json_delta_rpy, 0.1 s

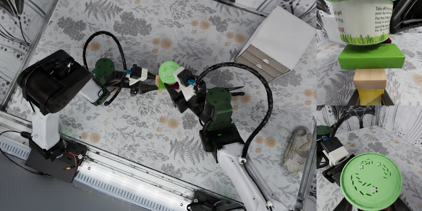R 339 -4 146, 47 81 -37, 87 -50 0, 52. L 333 51 59, 26 -96 -10, -96 -26 -1, 29. Camera 159 -21 768, 14 6 -99, 35 -94 0

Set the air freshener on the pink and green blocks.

{"right": {"position": {"x": -0.3, "y": 0.3, "z": 0.7}, "grip": 0.41}, "left": {"position": {"x": 0.2, "y": -0.4, "z": 2.0}, "rotation": {"roll": -0.1, "pitch": -0.2, "yaw": -0.1}, "grip": 0.25}}
